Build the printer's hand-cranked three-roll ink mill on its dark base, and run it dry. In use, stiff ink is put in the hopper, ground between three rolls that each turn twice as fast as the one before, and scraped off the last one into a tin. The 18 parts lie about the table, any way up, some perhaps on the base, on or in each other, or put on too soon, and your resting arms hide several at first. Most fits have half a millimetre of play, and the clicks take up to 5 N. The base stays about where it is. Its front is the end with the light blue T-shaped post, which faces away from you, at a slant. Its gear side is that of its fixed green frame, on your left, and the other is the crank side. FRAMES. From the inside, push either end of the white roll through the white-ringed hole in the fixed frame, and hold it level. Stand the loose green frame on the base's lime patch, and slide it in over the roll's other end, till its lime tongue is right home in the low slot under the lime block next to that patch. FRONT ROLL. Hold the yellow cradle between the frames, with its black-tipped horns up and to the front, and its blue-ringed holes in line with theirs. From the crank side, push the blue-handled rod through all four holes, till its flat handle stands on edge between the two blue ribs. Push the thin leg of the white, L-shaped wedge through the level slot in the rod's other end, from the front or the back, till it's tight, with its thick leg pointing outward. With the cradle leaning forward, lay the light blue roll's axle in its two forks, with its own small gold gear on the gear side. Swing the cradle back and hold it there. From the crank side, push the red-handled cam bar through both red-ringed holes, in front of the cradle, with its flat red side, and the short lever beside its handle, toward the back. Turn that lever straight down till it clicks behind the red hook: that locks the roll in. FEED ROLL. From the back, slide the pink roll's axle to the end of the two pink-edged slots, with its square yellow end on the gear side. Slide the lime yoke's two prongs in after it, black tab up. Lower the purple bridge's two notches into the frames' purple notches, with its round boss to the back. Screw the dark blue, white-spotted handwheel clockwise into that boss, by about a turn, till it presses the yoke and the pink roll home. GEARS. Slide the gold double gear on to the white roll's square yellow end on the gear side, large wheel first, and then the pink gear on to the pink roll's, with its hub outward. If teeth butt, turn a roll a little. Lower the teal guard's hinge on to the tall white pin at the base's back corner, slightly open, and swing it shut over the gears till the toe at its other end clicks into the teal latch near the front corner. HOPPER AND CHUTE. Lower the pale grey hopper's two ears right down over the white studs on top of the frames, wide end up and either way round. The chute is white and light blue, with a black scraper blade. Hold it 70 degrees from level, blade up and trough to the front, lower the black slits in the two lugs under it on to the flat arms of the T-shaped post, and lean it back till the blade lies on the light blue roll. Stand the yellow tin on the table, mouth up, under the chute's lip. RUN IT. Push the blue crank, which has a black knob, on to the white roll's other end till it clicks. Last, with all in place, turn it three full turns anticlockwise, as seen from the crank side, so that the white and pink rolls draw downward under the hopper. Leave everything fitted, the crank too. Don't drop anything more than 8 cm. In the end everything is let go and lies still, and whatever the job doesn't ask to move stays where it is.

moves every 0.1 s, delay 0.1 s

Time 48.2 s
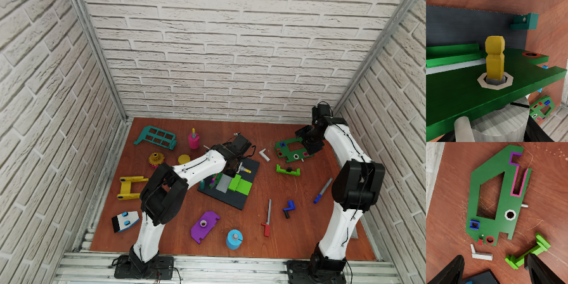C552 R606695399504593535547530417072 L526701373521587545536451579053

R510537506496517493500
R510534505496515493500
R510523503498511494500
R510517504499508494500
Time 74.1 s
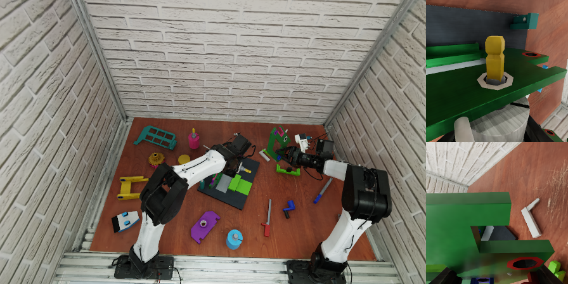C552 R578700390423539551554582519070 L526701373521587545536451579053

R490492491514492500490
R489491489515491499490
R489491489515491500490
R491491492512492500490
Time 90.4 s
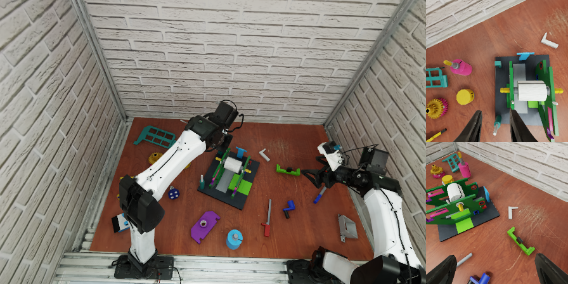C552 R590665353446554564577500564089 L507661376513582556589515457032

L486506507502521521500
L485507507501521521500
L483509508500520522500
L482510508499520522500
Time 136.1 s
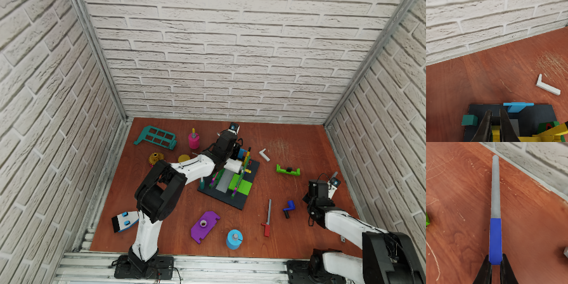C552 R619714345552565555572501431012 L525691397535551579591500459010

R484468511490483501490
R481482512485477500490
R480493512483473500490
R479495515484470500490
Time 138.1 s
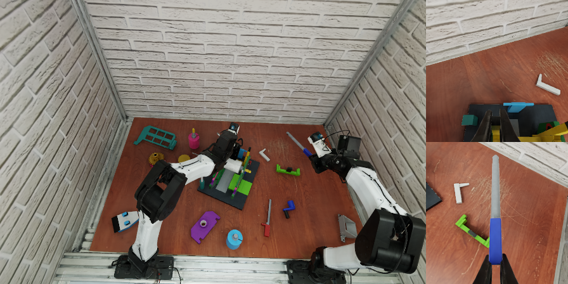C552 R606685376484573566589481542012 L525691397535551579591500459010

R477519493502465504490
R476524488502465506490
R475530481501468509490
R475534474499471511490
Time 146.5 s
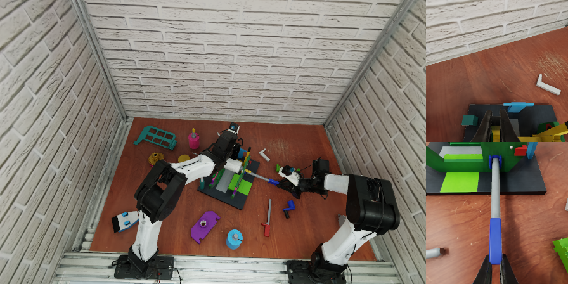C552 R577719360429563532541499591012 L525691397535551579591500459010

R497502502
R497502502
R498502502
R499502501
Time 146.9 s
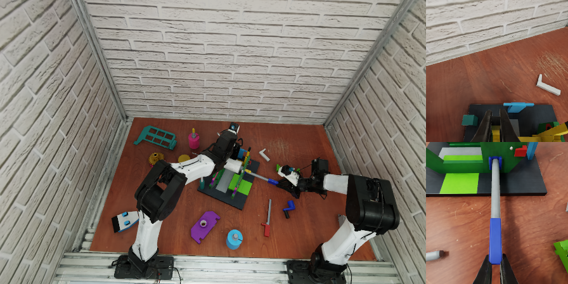C552 R576719361429563532541499591012 L525691397535550579591500459010

hold
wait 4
R491501504
R482501508
R475501511
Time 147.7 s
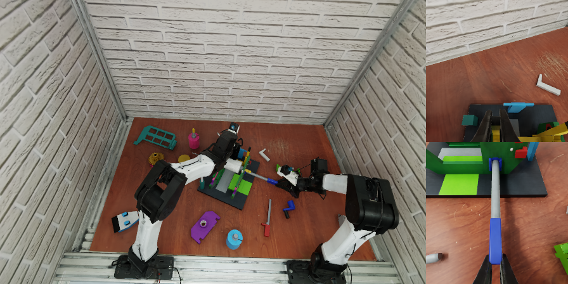C552 R575719361429563532541499591012 L525691397535550579591500459010

R473501512
R473500512
R473499513
R480499510
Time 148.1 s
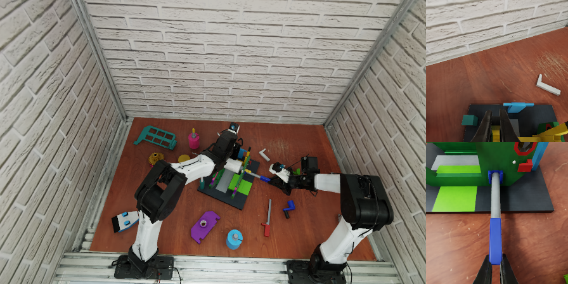C552 R568719364430563533541499591012 L525691397535550579591500459010

R485499508
R489499506
R490498505
R490498506
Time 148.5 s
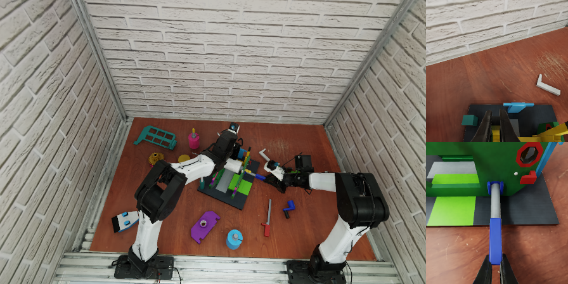C552 R562720367430563533541499591012 L525691397535550579591500459010

R490498506
R489499506
R489499506
R489499506
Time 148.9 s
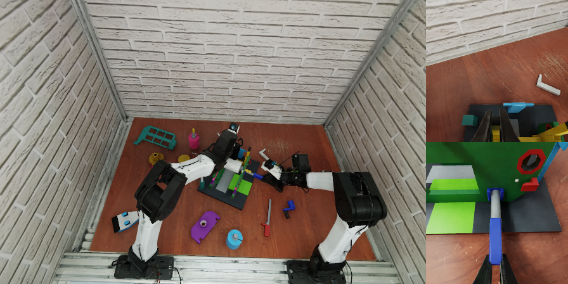C552 R560720368430563532542500591012 L525691397535550579591500459010

R489499506
R489499506
R487499507
R485499509
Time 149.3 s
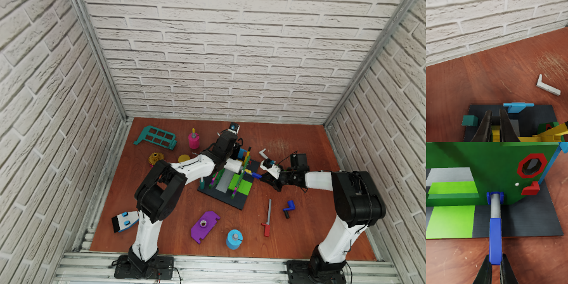C552 R559720368430563532542500591012 L525691397535550579591500459010

R485499509
R486499508
R486499508
R486499508
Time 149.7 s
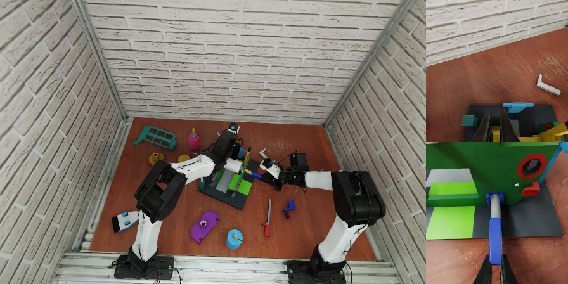C552 R558719368430564532542501591012 L525691397535550579591500459010

R486499508
R486499508
R486499508
R486499508
R486499508
R486499508
R486499508
R486499508
R486499508
R491499506
R497499503
R501500501
R504500499
R507500498
R506500498
R507500495502497499490
R509500494
R511501493
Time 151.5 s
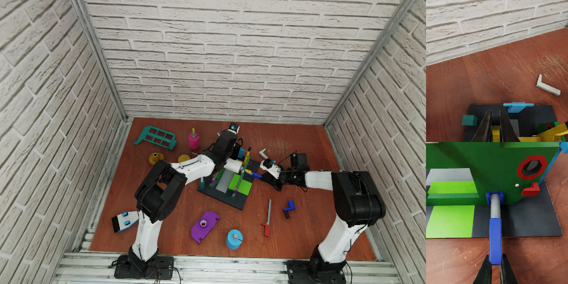C552 R559719368430564532541500591012 L525691397535551579591500459010

R512500492
R510500493
R507500493
R505500494
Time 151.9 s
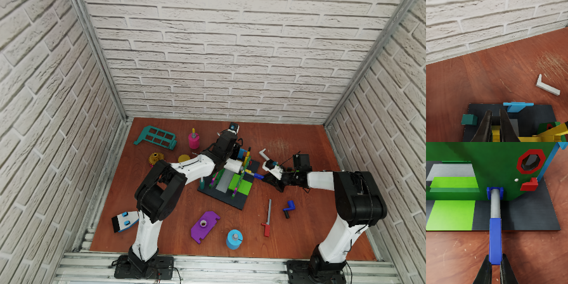C552 R561720368429563532540499592012 L525691397535551579592499460010

R505500494
R505499494
R504499494
R504499495
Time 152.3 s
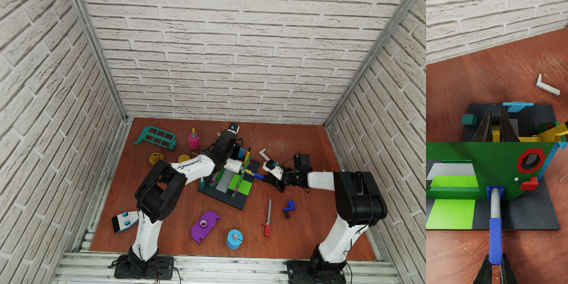C552 R562720367429563532540499592012 L525691397535551579591499460010

R502499496
R500500497
R499500498
hold
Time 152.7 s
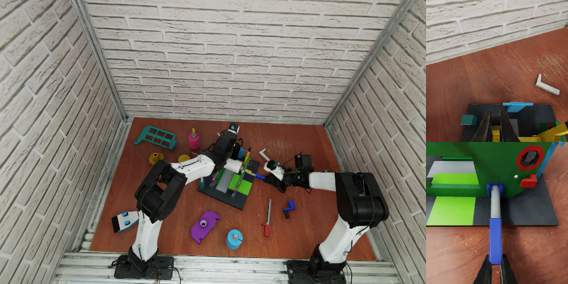C552 R563720367430563532540498592012 L526691397536551579591499459010

hold
R497500500499500500490
R494500502
R493500504
R494500504
R494500504
R494500504
R494500504
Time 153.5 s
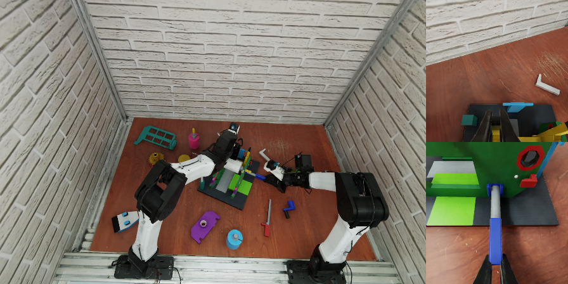C552 R563720367430564532541499591012 L526691397536551579591500459010

R494500504
R494500504
R495500503
R497500502
R499501501
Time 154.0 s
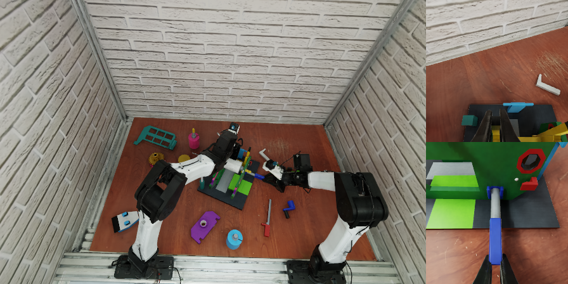C552 R561719367430564532541499591012 L526691397535550579591500459010

hold
R497501502
R495501503
R493501503
R493501504
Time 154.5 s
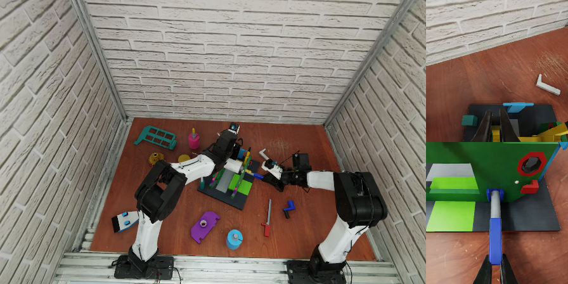C552 R560719368430564532541499591012 L526691397535550579591500459010

R492501504
R492501505
R492501505
R491501504
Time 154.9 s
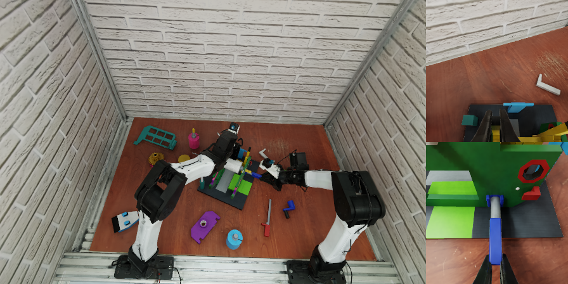C552 R558719369430564531541500591012 L525691397535550579591500459010

R489501506
R488501507
R488501507
R489501506
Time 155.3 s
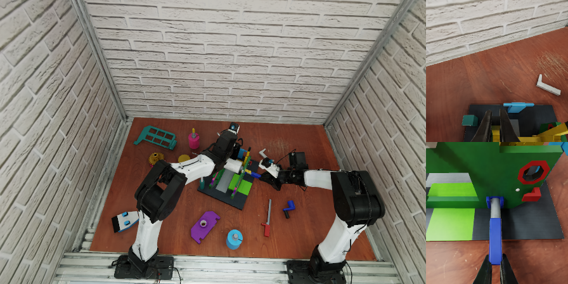C552 R557719369430565531541501591012 L525691397535550579591500459010

R495501503
R498501502
R498501502
R499501502
R498501502
R499501502
R499501502
R499501501
R499501501
R499501501
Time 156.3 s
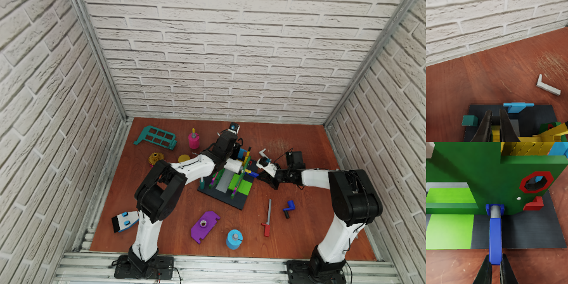C552 R555719370430565531541500591012 L525691397535550579591500459010

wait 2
R495501503
R493501503
R490501505
R488501505
R486501506
R484501507
R487501506
R493501503
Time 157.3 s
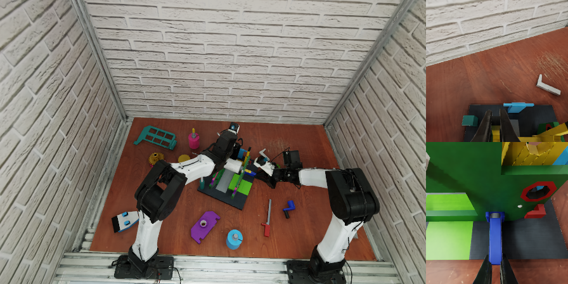C552 R552719372430564531541500591012 L525691397535550579591500459010

R497501501
R497501501
R497501501
R497501501
R498501501
R498501501
R498501501
R498501501
R498501501
R498501500
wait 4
R499501500501500499520 L501502502498500501491
R499501500500500499520 L501503504495499502491
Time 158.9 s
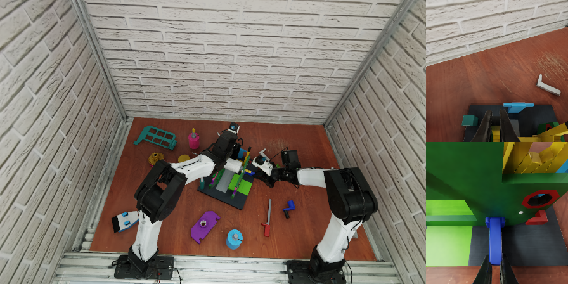C552 R551719372430564532541499591013 L525691397535550579591500459010

R509492496500500499516 L503504507493500503491
R526480496501503499500 L503506508491500504491
R532467495500503499500 L503504505493500503520
R534454496501503499500 L502503503496500502520
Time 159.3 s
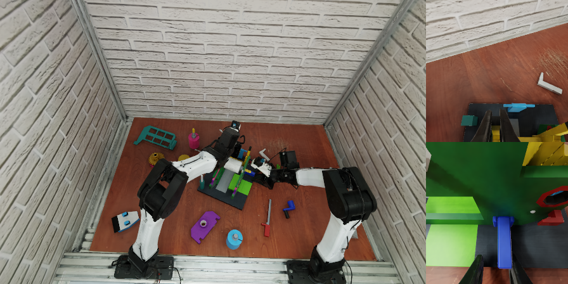C552 R550721370430565529539501592030 L526692398533555577592501460010

R524460496 L501502501498501501516
R518468510497505496507 L497492492
R516477522492509492507 L493483482
R518484530490512489500 L493468480
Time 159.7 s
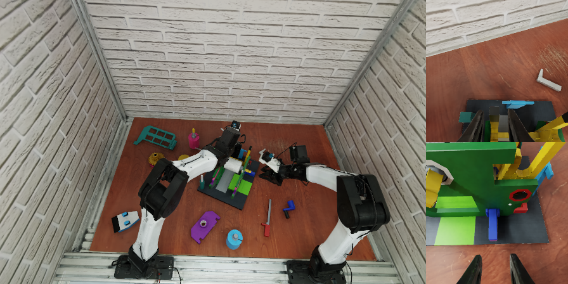C552 R557710372433567531543501590035 L526693397533559574592499460028

R520494530488515488500 L494449482
R519505517486514488500 L500443490505500499500
R519508514485514488500 L500440497507498496540
R519504517487515487500 L497440503509495493540
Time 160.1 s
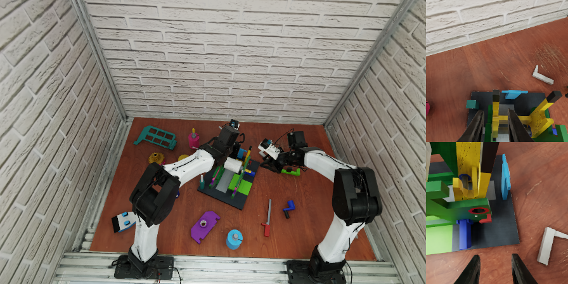C552 R560707382443576532551503586037 L524685392533560573592498460037

R519500517489514488500 L493447505509494493528
R520500519490516486500 L489448511513491489508
R522501520489517484500 L486448516516489485500
R523503522488519482500 L483449519519487482500
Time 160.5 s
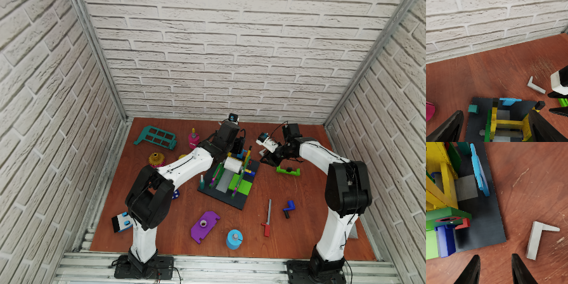C552 R562708389455584529560504580037 L524676393533554577593493464074

R525503521488520481500 L479453520520486480500
R527505517489521480500 L475454520520486479500
R528506514489521479500 L473453519521486478500
R526515510491518482500 L468453517522485477500
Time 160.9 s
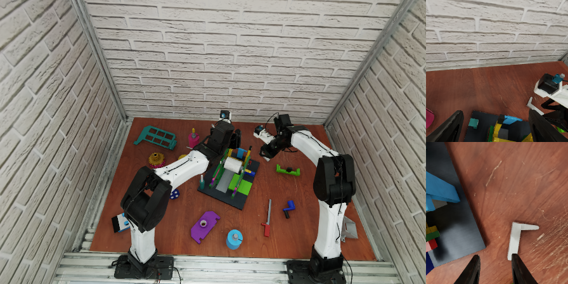C552 R564710398474593527572500570037 L519671397531540586595482474074

R523523508493515486500 L463453516523484477500
R521519501495511490500 L459465514520485483500
R519508500497508493500 L456476513516485489500
R515495502500505496500 L456485512513486493500
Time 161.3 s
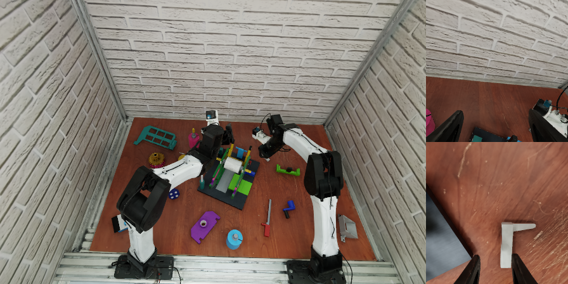C552 R566718400488597522578496562037 L509669402524524594594468485074

R513489504502504498500 L461495510507488499500
R512490503502504498500 L466505509503491505500
R512490503502503498500 L470513508499493509500
R510490503502503498500 L472524507495494513500
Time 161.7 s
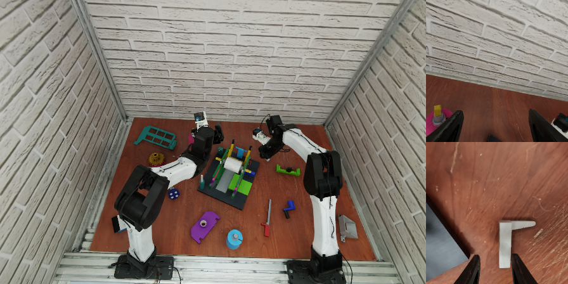C552 R567719400490597522579495561037 L498672405514522597594467494074

R508490502 L473533506491495516500
R505490502 L477537504490496516500
R504490503 L477544502487497518500
R502490503 L476546501486498518500
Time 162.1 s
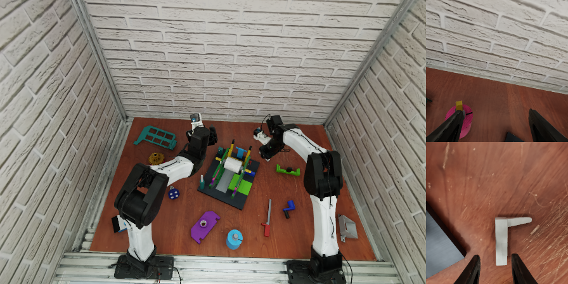C552 R568719400492597521580494560037 L492678406508528596597474499074

R500491502 L476544500487498518500
R499493502 L476546500487498517500
R499497501 L479545500489499516500
L481541500490499514500
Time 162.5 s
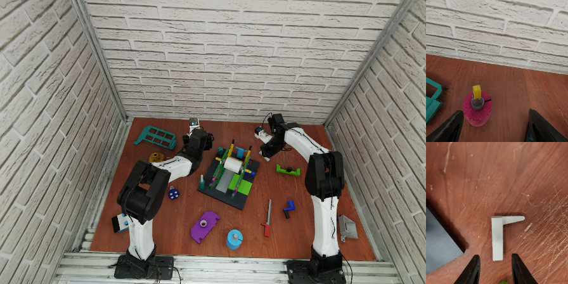C552 R569716401492597523580493559037 L486691406502542591599487504074

R499502499 L483536500492499513500
R499502499 L487523501495500510500
R499502499 L490518502497500508500
R499502499 L491516503498500507500
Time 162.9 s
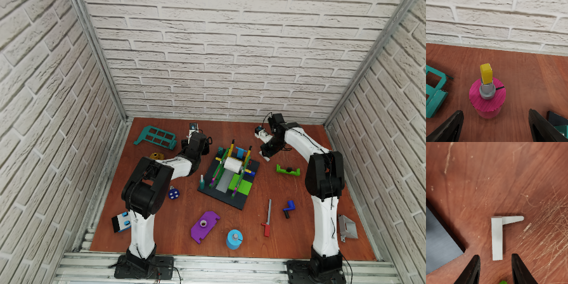C552 R569716401492597524580492559037 L483701406498549587600495505074

R499502499 L493517504499500506500
R499502499 L493515504500500506500
R499502499 L494511505501500505500
R500502499 L494508505502500505500
